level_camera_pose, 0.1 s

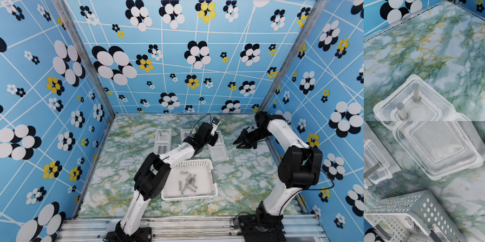R 310 713 453, -59 80 2, 69 52 -51, 25. L 196 709 534, 59 45 67, 76 -1 -65, 11. Camera 878, 1 75 66, 100 -1 0
R577678363441580502569552449025 L549677383559545567576499435011

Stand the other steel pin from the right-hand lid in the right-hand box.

R580678362443582506572554456025 L550685384554558562575500434000
